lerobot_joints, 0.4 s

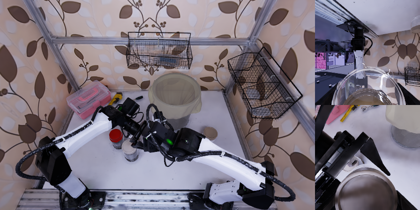R joints 65 77 85 -64 20 49, 186 -35 279, 53 34 -77, 26 -94 -24, 77. L joints -38 95 82 -55 60 -113, 194 -29 241, -38 -80 -46, 90 -44 4, 80. Camera -131 -54 895, 64 1 -77, 1 -100 0
{"right_j1.pos": 65.4, "right_j2.pos": 76.7, "right_j3.pos": 85.1, "right_j4.pos": -64.5, "right_j5.pos": 20.0, "right_j6.pos": 48.8, "right_grip.pos": 83, "left_j1.pos": -37.9, "left_j2.pos": 94.8, "left_j3.pos": 82.3, "left_j4.pos": -55.1, "left_j5.pos": 60.1, "left_j6.pos": -113.4, "left_grip.pos": 86}

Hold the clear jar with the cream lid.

{"right_j1.pos": 64.8, "right_j2.pos": 75.9, "right_j3.pos": 86.4, "right_j4.pos": -65.3, "right_j5.pos": 19.3, "right_j6.pos": 49.1, "right_grip.pos": 71, "left_j1.pos": -37.7, "left_j2.pos": 95.0, "left_j3.pos": 82.3, "left_j4.pos": -55.5, "left_j5.pos": 59.0, "left_j6.pos": -112.6, "left_grip.pos": 62}
